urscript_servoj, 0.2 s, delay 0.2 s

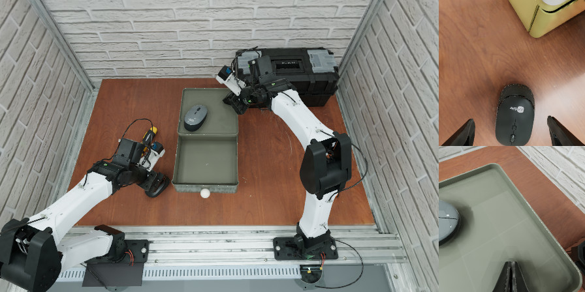R joints 20 108 98 -38 -28 -29, 449 -63 222, 40 65 -65, 85 -52 1, 0. L joints -20 65 37 -36 5 11, 237 199 81, 38 -24 -89, -55 -84 -1, 76. Camera -141 -39 908, 51 1 -86, -1 -100 -2
servoj([0.3535, 1.8814, 1.7173, -0.6619, -0.4875, -0.4976]) # right
rq_move(255) # right
servoj([-0.3542, 1.1375, 0.6453, -0.6196, 0.0927, 0.1982]) # left
rq_move(44) # left

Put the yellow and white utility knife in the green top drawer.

servoj([0.3546, 1.8979, 1.7169, -0.6841, -0.4817, -0.4984]) # right
servoj([-0.1684, 1.3973, 1.0129, -0.7837, 0.1197, 0.2547]) # left
rq_move(81) # left
